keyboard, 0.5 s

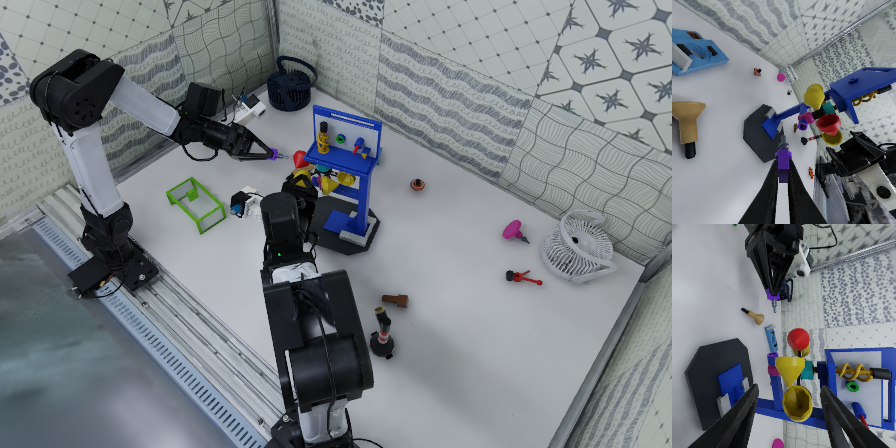R -71 670 601, 8 23 97, 24 -95 21, 59. L -154 724 767, 94 19 -29, 0 -84 -55, 8. Camera 856, 0 79 62, 100 0 0

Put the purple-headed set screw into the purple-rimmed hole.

L> d27 f3 s29 k5 e6 l2 x8
